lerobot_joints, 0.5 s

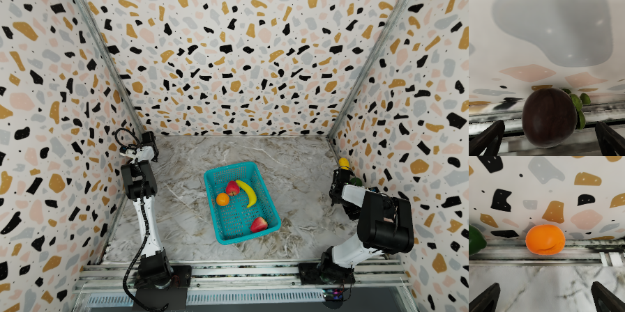R joints -17 91 42 -21 49 63, 243 -512 67, -1 -79 -62, -100 0 1, 94. L joints 15 153 127 -36 -44 -59, 540 573 10, 14 75 -65, 99 -12 8, 94. Camera -125 59 857, 64 -3 -76, -2 -100 2
{"right_j1.pos": -17.0, "right_j2.pos": 90.9, "right_j3.pos": 42.0, "right_j4.pos": -21.3, "right_j5.pos": 49.0, "right_j6.pos": 63.4, "right_grip.pos": 100, "left_j1.pos": 15.4, "left_j2.pos": 153.4, "left_j3.pos": 126.8, "left_j4.pos": -36.2, "left_j5.pos": -43.8, "left_j6.pos": -58.8, "left_grip.pos": 100}

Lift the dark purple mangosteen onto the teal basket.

{"right_j1.pos": -17.0, "right_j2.pos": 90.9, "right_j3.pos": 42.0, "right_j4.pos": -21.3, "right_j5.pos": 49.0, "right_j6.pos": 63.4, "right_grip.pos": 100, "left_j1.pos": 16.3, "left_j2.pos": 155.5, "left_j3.pos": 128.7, "left_j4.pos": -33.0, "left_j5.pos": -43.2, "left_j6.pos": -56.6, "left_grip.pos": 88}
